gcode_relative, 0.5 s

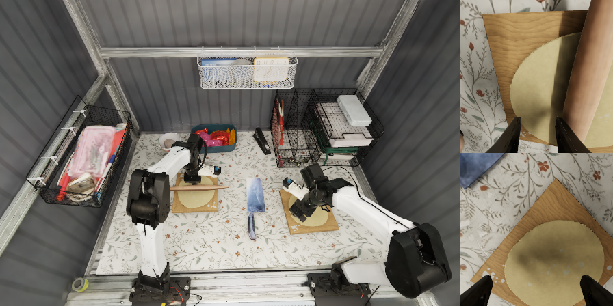R 261 -220 84, 27 9 -96, 70 -70 13, 88. L 414 214 60, 16 2 -99, -99 0 -16, 35. Camera -117 65 882, 63 -1 -77, -2 -100 -1

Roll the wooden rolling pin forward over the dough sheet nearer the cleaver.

T2 G91 G1 X-43.3 Y1.7 Z3.8 A-0.2 B-0.1 C0.4 S42.4
